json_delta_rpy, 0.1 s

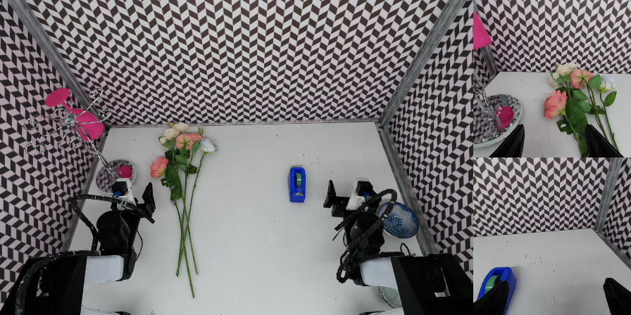R 374 -313 146, 99 -11 -10, -11 -99 0, 93. L 387 313 140, 99 -1 -14, 0 -100 3, 60. Camera 2 -15 868, 55 3 -83, 0 -100 -4

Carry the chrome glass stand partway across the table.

{"left": {"position": {"x": 3.8, "y": 11.6, "z": 4.8}, "rotation": {"roll": 0.2, "pitch": -1.0, "yaw": 2.9}, "grip": 0.64}}
